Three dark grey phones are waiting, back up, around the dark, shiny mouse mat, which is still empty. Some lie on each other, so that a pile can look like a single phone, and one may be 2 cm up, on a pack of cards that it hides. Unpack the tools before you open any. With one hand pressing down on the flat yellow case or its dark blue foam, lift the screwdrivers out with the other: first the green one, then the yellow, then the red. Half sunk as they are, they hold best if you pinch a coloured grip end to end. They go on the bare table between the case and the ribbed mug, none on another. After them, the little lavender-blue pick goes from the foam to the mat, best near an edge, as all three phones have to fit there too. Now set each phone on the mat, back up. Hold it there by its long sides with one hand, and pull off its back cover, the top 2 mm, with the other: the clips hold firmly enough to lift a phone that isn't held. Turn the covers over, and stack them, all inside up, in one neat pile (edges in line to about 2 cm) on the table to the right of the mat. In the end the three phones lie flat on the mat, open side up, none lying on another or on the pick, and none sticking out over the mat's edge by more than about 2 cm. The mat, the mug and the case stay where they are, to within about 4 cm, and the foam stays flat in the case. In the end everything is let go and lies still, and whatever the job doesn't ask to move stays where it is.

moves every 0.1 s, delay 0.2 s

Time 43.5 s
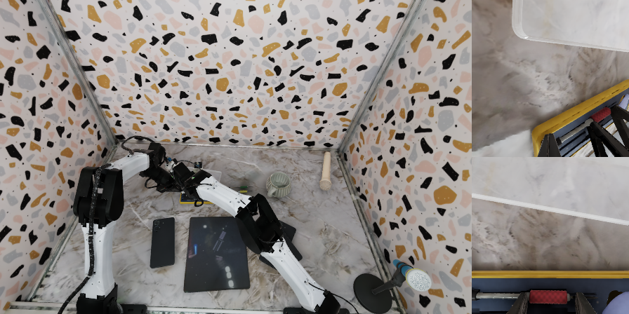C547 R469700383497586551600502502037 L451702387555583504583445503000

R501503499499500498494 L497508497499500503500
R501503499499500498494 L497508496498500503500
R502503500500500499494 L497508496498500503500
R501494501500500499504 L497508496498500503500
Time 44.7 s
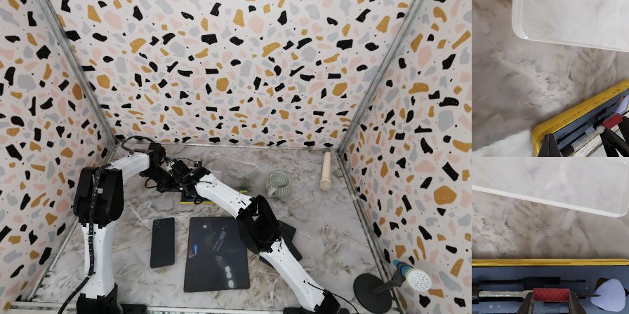C547 R471697381501588547600498502029 L451702387555583504583445503000

R493479508506500505500 L497508497499500503500
R492480508506500505500 L497508497499500503500
R493480507505500505500 L497508497499500503500
R495481507505500504500 L496508496498500503500
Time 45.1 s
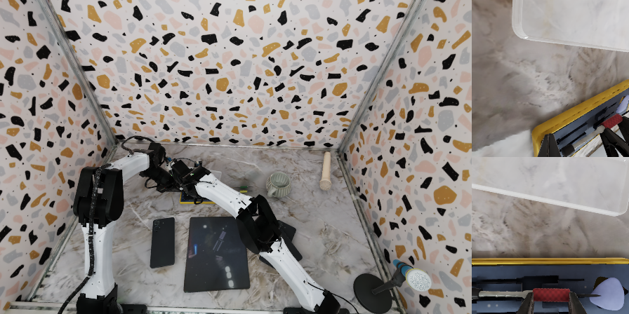C547 R471697381501588547600498502029 L451702387555583504583445503000

R496482506504500504500 L497508496498500503500
R497484504504500503500 L497508496498500503500
R498489503 L497508497498500503500
R500497501 L497508497499500503500
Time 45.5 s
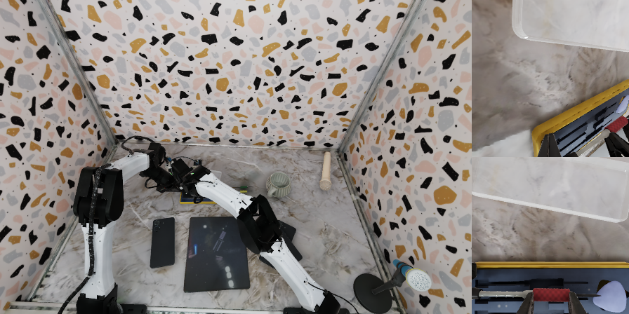C547 R470695382498587549600501502029 L451702387555583504583445503000

R502505499 L497508497499500503500
R503507499 L497508497499500503500
R503507499 L497508496498500503500
R503507499 L497508496498500503500
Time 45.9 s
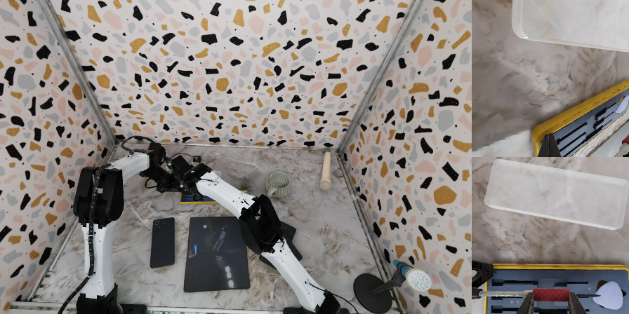C547 R469691383496586552600504502029 L451702387555583504583445503000

R502507499 L497508496498500503500
R502507498 L497508497498500503500
R502507498 L497508497499500503500
R502507498 L497508497499500503500
R501505499 L497508497499500503500
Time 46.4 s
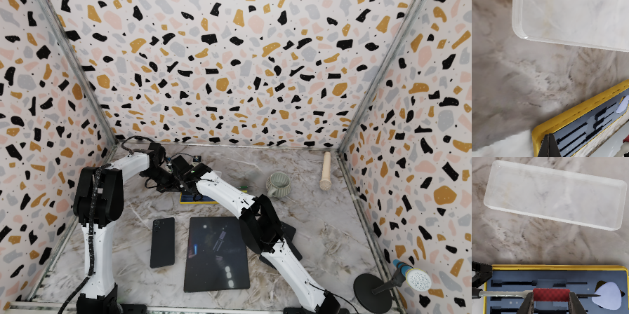C547 R469691383497585552600503502029 L451702387555583504583445503000

R501505499 L497508496498500503500
R501504499 L497508496498500503500
R510505499 L496508496498500503500
R520504499 L497508497498500503500
R531499498500499500500 L497508497499500503500
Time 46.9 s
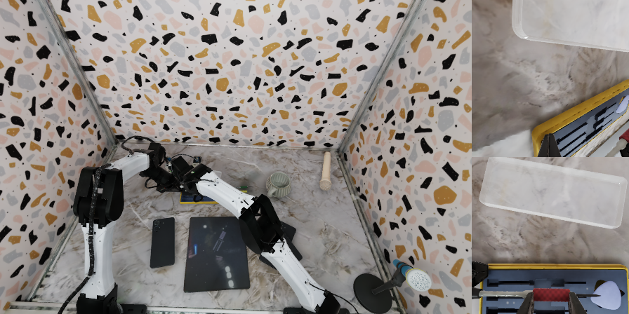C547 R470693383497586551600502502029 L451702387555583504583445503000

R535481505503498504500 L497507497499500503500
R536476509504498506500 L497508497499500503500
R534477510505497507500 L497508496498500503500
R530481507505496508500 L497508496498500503500
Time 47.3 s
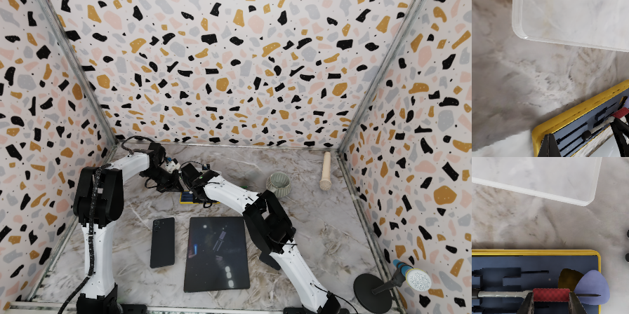C547 R482699379503588547600495502029 L451702387555583504583445503000

R527484504504495507500 L497508496498500503500
R527485505504495507500 L497508497498500503500
R528484507504495507500 L497508497498500503500
R529484506504495507500 L497508497499500503500
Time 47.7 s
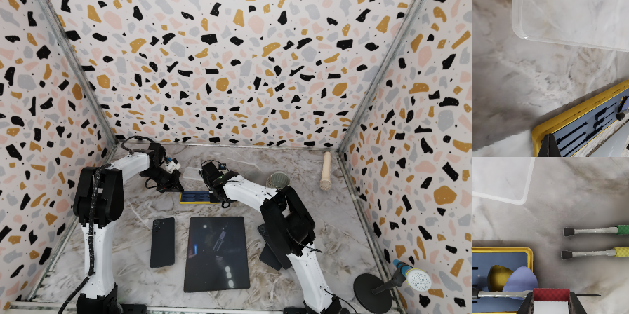C547 R497697379503588548600495503029 L451702387555583504583445503000

R530486506504495507500 L497508497499500503500
R530487505504494507500 L497508497499500503500
R521489505504495506500 L497508496498500503500
R510495506504495506500 L497508496498500503500
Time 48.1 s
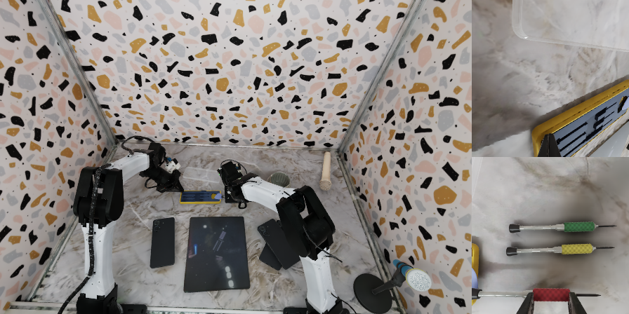C547 R511697378501588548600496504029 L451702387555583504583445503000

R500501507504495506500 L496508496498500503500
R495506505503496506500 L496508497498500503500
R492508505503496506500 L497508497499500503500
R490505506503497506500 L497508497499500503500
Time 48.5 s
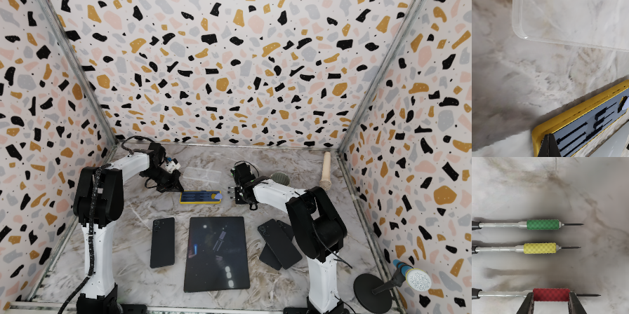C547 R518699378500588548600497506029 L451702387555583504583445503000

R491504506502498505500 L497508497499500503500
R492503505501499505500 L497508496498500503500
R493503504500499504500 L497508496498500503500
R494504503500499504514 L497502497499500503500
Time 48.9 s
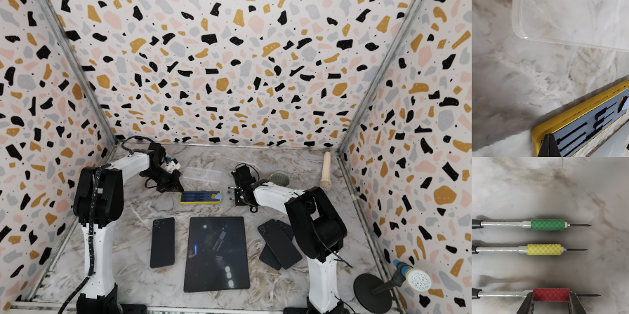C547 R518701379498586550600498508029 L451702387555583504583445503000

R494504502500499504512 L498496498
R495494500499498503507 L500486499
R497485496499498502500 L503475500501499502500
R505477485495496500500 L512473498501497506500
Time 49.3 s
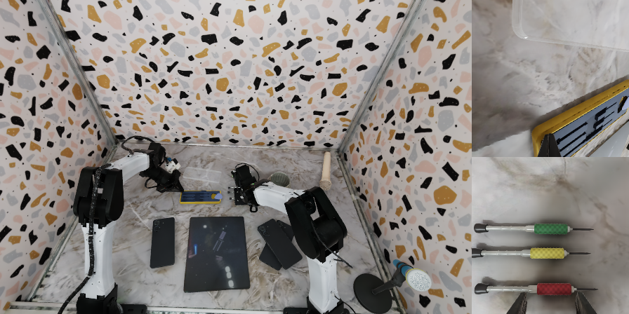C547 R517700380496586551600500508041 L451702387555584504584445503000

R512468476493494499500 L522472497501495509500
R513464475493493499500 L526471496502495509500
R518468469492491498540 L532471496502495511540
R522480462488489496540 L531471498503493512540
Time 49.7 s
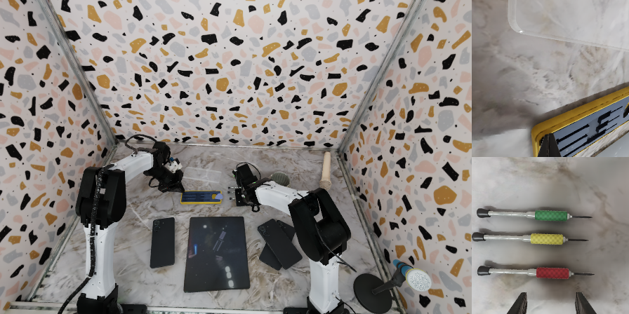C547 R518697376495588547599500511041 L453701386546589504588454505000

R526489455485488495540 L529471499503491513526
R528490452483488494521 L526476497502490515500
R527488451483487494511 L528475499502489515500
R526487452484487495500 L529477501502489514500
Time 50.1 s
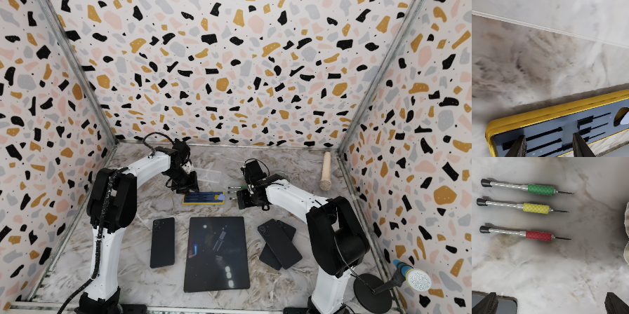C547 R524690368494592539598498520094 L464700383532595504594468508040

R527488450484486495500 L529485498501489514500
R528489448483486495500 L526490493499489515500
R527489448483486495500 L524490492498489515500
R526490449483486495500 L518491494498490512500
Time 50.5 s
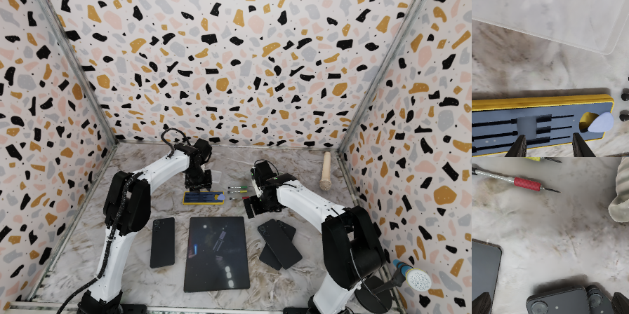C547 R532687357495596527595496530100 L475696383515598509598484513040

R524491452484487495500 L511493495497492508500
R521493456485489495500 L503496494496493506500
R518493461486491496500 L501495496496494504500
R514495468489493497500 L500493496497495502500
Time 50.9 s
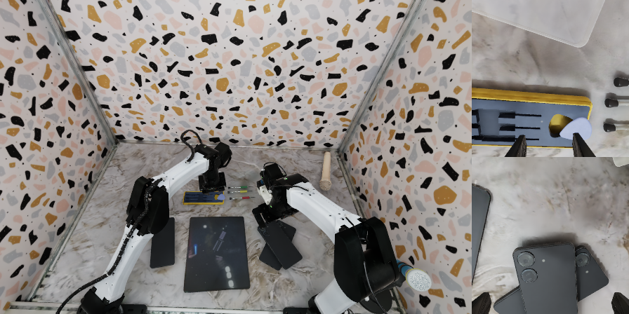C547 R540684347498599515591496541100 L484698382502600509598496518040

R511499473491495498500 L501492496497497500500
R509503476492496499500 L502493496497498498500
R508505478492496499500 L503493498498499497500
R507505481493497500500 L503494498498499497500
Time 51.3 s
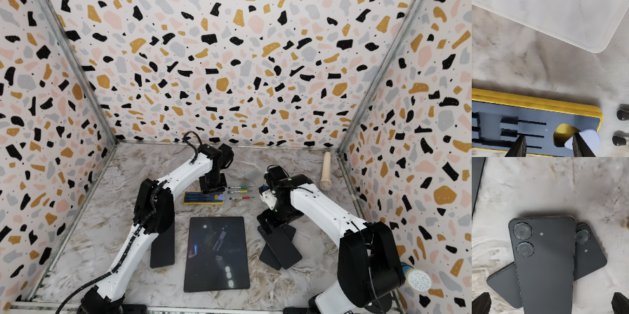C547 R543683341500600508588496547100 L483700382497600506597501522040

R505502484495498500500 L504492498498499497500
R503502486496498500500 L505491498499499496500
R501503489497499501500 L505489498499499496500
R501504491497499501500 L504489498499499496500
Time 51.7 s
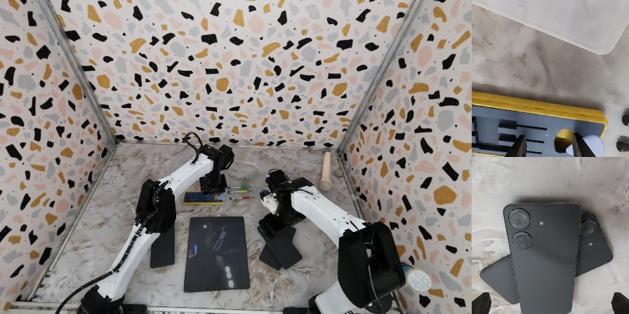C547 R545686338501600504587497549100 L483701382496600504597503522040

R500502492 L504489498499499496500
R500500492 L505489497499499496500
R500499492 L505490498499499496500
R501499491497499501500 L504491498500499497500
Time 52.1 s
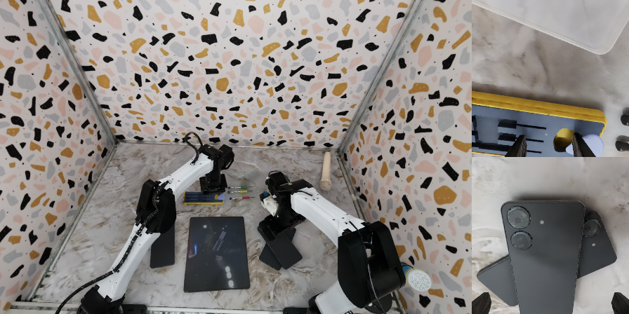C547 R545688338501600504587497550100 L483701382497600504597502522040

R501499491497499501500 L502492500
R501499490497499501500 L501495499
R501498491 L500495500
R501497493 L500495500
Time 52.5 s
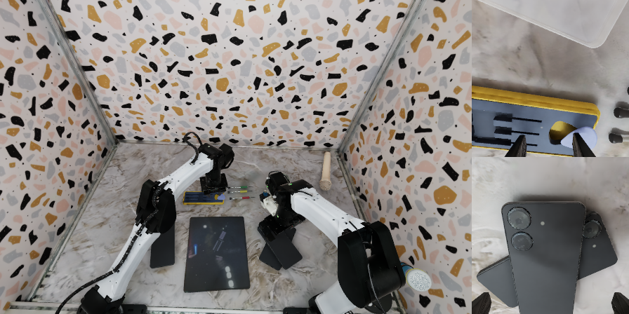C547 R545688338501600504587497550100 L484700381499600503597500523040

R501497495 L500495500
R501499497 L500495500
R501500498 L499495501
L499495501
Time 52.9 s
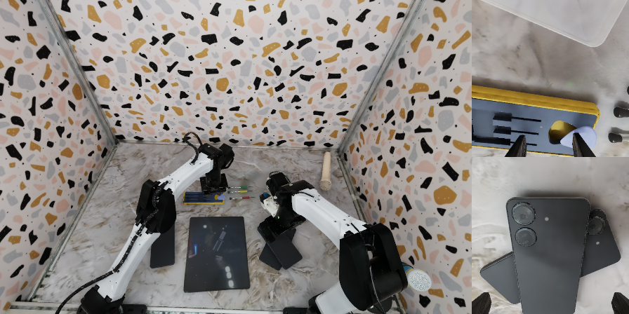C547 R545687336500600503586499550100 L484700381499600502597500524040

L500494501
L501495501
L501496502
L500498502
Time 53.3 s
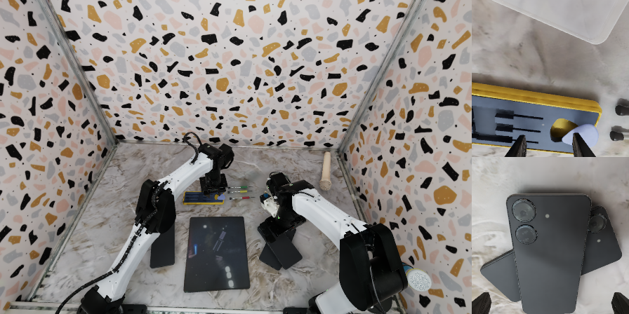C547 R545687336500600502586499550100 L484700381499600502597500524040

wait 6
L501499501501504500500
L502499501501508500500
L503499502502515499500
L504498502503522499500
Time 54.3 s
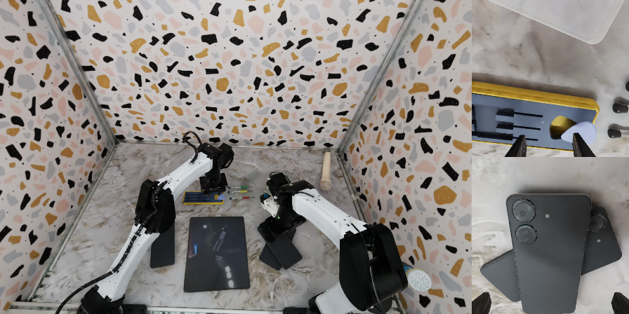C547 R545687336500600502586499550100 L484699381499600503597500523040

L505499501503526499500
L505500500503528499500
L506502500502529499500
L507502499502530499500
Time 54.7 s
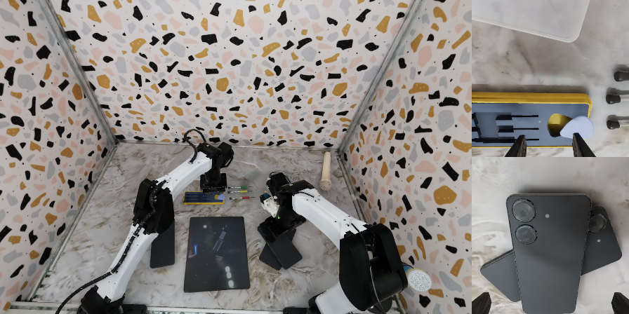C547 R545687336500600502586499550100 L485698382501600505600499506040

L508502499502531499500
L508502498502531499500
L509501498502531498500
L509501498502531498500
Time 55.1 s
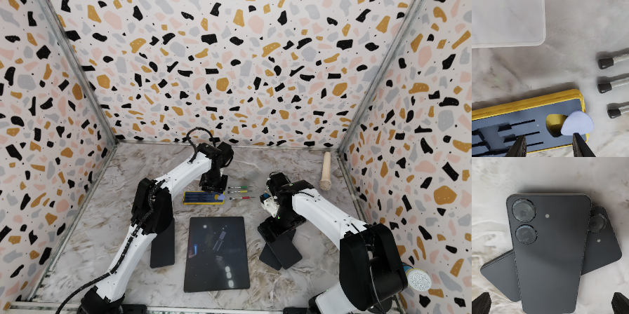C547 R545687336500600502586499550100 L485698382503600507598499479040

L509501498502531498500
L509501498502531498500
L510501498502531498500
L510501498502531497500
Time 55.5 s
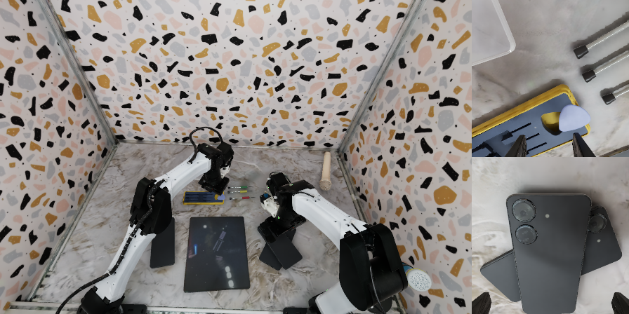C547 R545687336500600502586499550100 L486697382505600508589499454040

L510501497501531497500
L510501497501531497500
R501505498 L510500498502531497500
R501510497 L510500498502531497500
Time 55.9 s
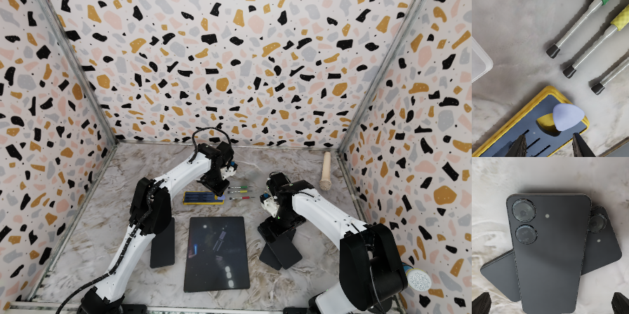C547 R545687336500600502586499550100 L488697382508599508573499431040

R502518494 L510500499502530497500
R502521496500500501500 L510499499502527497500
R501520499 L510499500502523496500
R499513503503500502500 L509502500501517497500
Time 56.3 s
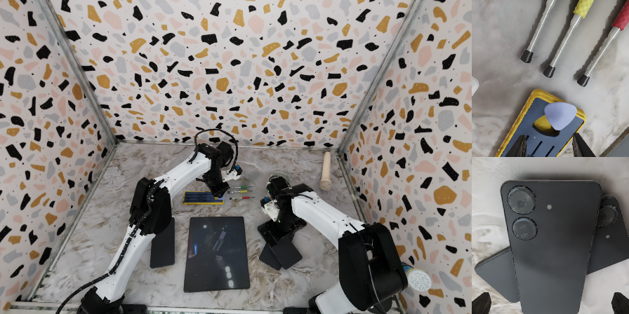C547 R546691333501600499586500550100 L489697381511599506552500415040

R497511505503500502500 L508503499500516497500
R497511504502500502500 L508503499500515497500
R497511504 L508505499499515497500
R497512502 L507507498499515498500
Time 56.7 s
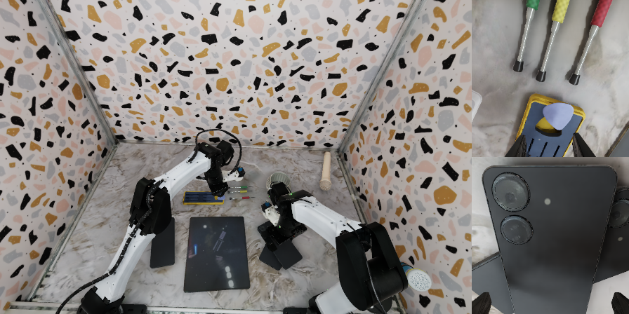C547 R547696332501600500587499550100 L490695382513599507538502407040

R497510502 L506508498498512498500
R497510502 L505515496497517500500
R497510502 L505518496496521501500
R497509502 L505522496496522501500
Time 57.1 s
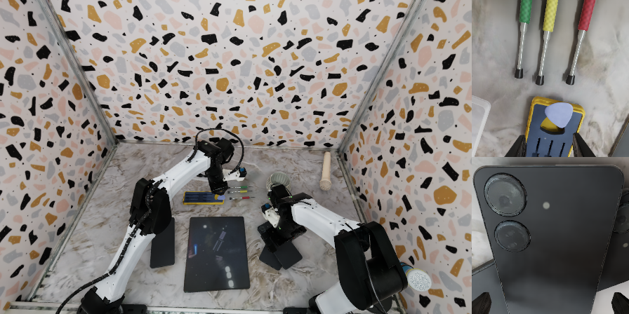C547 R547698332500600501587499550100 L492693382515598508527504404040

R497507501 L503530493494520502500
R497505502 L501532491492514503500
R497504501 L502529492493510502500
R498504501 L502526494494506501500
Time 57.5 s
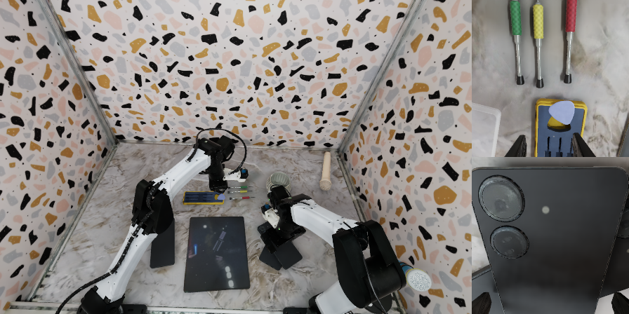C547 R547699332500600501587499550100 L492691383516598507510506401040

R498504500 L502524493494504500500
R498504500 L502524493494503500500
R498502500 L502524493494503500500
L502520495495502500500
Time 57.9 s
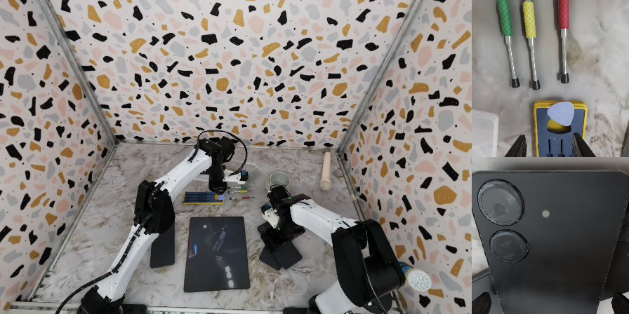C547 R547700332500600501587500550100 L492693383515599506505505400040

L502517497496501500500
L501512498
L501505499
hold
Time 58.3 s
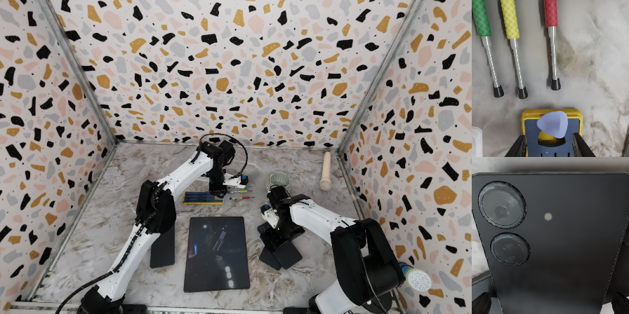C547 R546700332499600501587500550100 L493698381515599501503500400040

L500497501
L500497501
L500497501
L500497500
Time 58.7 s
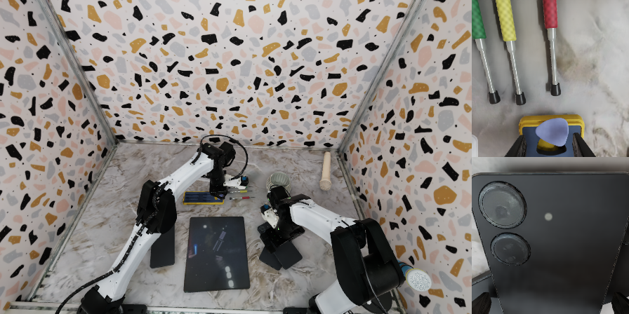C547 R546700332499600501587500550100 L493699381516599500503500400040

L500497500
L500497501
L500497501
L500497500
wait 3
L499500500500500501507
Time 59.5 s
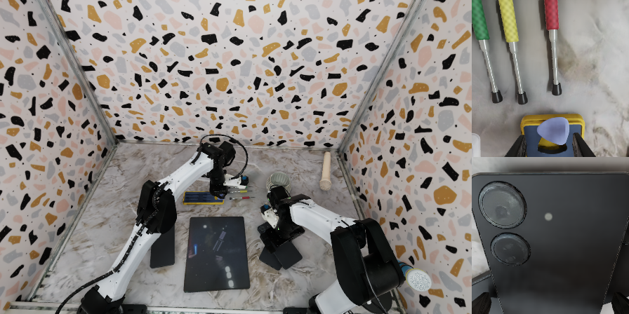C547 R546700332499600500587500550100 L493698381516599501503500400040

L499501499500500501507
L500503499
L500505499
L500507499500500502500
L501507499
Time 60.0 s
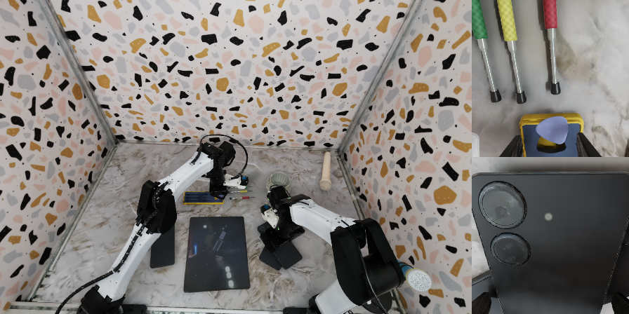C547 R546700332499600500587500550100 L493699381516599500503500400046

L501505500
L501507501
L500509501
L500508502
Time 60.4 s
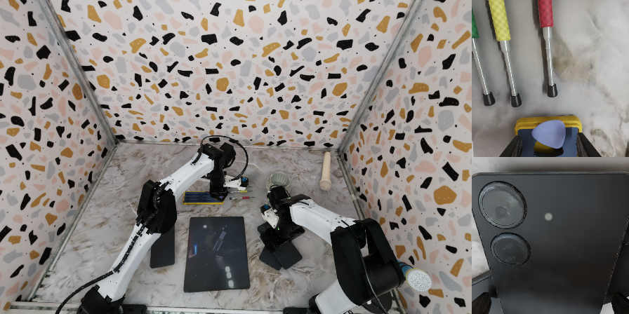C547 R546700332499600500587500550100 L493700380515599499503499400046

L500508501
L500507501
L499506501
L500506501
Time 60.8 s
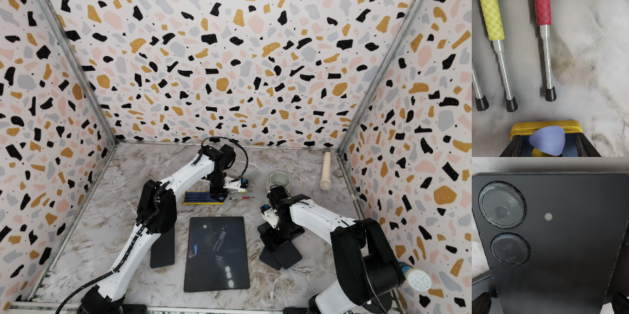C547 R546700332499600500587500550100 L493702380515599499502498400046

L499506500
L499506501
L499506501
L499506500
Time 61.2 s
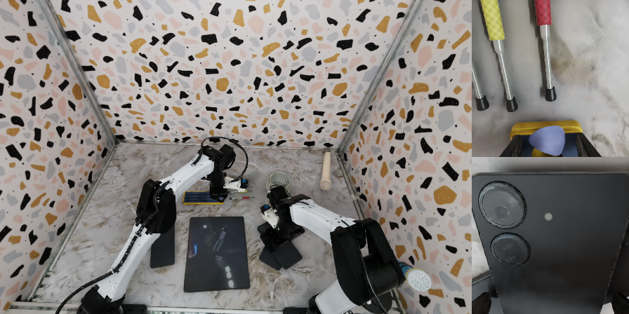C547 R546700332499600500587500550100 L493702380515599499502499400046

L499506501
L499506501
L499506501
L499506501
